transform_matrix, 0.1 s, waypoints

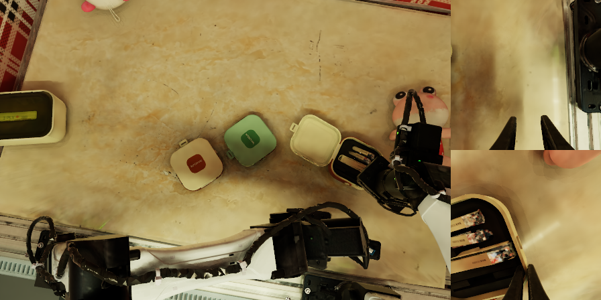R 254 -327 54, 6 -11 -99, -60 -80 5, 4. L 122 -211 86, 0 -48 -88, -100 0 0, 25. Camera 153 -4 750, 18 3 -98, 16 -99 0
right matrix: 0.796 -0.602 0.063 0.254 -0.595 -0.797 -0.105 -0.327 0.114 0.046 -0.992 0.054; gripper: 0.004
left matrix: 0.005 -1.000 -0.002 0.122 -0.876 -0.004 -0.482 -0.211 0.482 0.004 -0.876 0.086; gripper: 0.025

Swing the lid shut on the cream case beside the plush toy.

right matrix: 0.991 0.012 0.135 0.288 0.013 -1.000 -0.010 -0.328 0.135 0.011 -0.991 0.067; gripper: 0.000
left matrix: 0.004 -1.000 -0.003 0.123 -0.876 -0.002 -0.482 -0.211 0.482 0.005 -0.876 0.086; gripper: 0.026
